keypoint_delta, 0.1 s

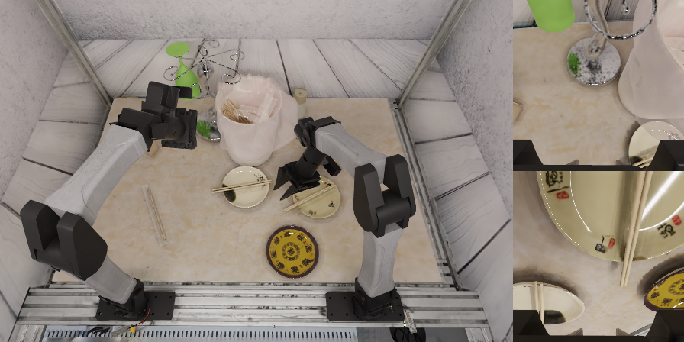R 69 779 383, -34 91 -23, 47 -5 -88, 36. L -194 669 479, 16 78 60, 98 -8 -16, 40. Camera 866, 0 86 51, 100 0 0

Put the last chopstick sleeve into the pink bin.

R501478495496497503492502511 L450526484454519495462517460
